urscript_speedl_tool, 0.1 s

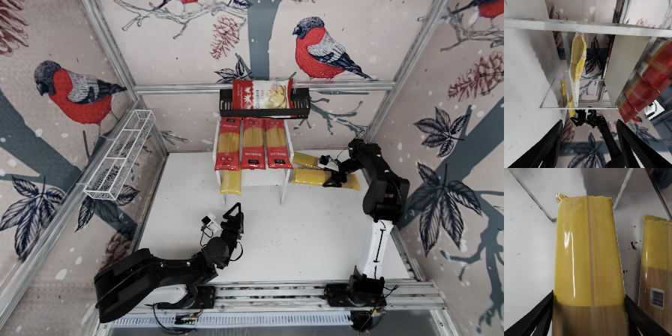R 335 788 583, -57 82 11, 21 2 98, 79. L -58 698 370, 29 -3 96, -4 -100 -2, 71. Camera 900, -1 77 64, 100 1 0

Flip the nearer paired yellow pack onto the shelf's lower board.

speedl(in_tool([0.004, -0.137, -0.059, 0.12, -0.07, -0.07]), a=5) # right
rq_move(149) # right
speedl(in_tool([-0.062, 0.022, -0.007, -0.01, -0.47, 0.00]), a=5) # left
rq_move(60) # left
